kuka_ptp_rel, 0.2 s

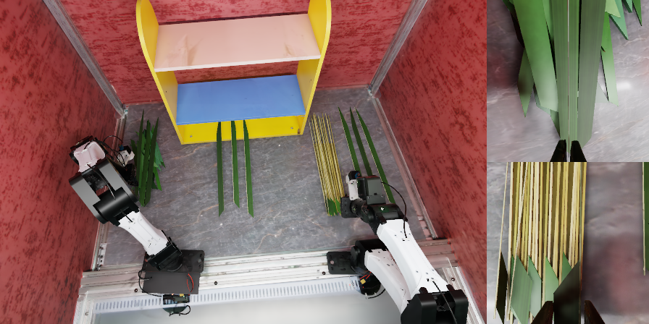R joints 6 44 22 -40 0 2, 190 -288 49, 46 4 -89, 7 -100 -1, 21. L joints 40 106 76 -68 14 36, 257 470 61, 4 -26 -96, 8 -96 26, 2. Camera -150 47 968, 48 3 -88, 1 -100 -2

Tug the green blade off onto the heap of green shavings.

R: GRIP(0.0)
L: PTP_REL {A1 0.05, A2 0.07, A3 0.02, A4 -0.04, A5 0.06, A6 0.02}
L: GRIP(0.0)
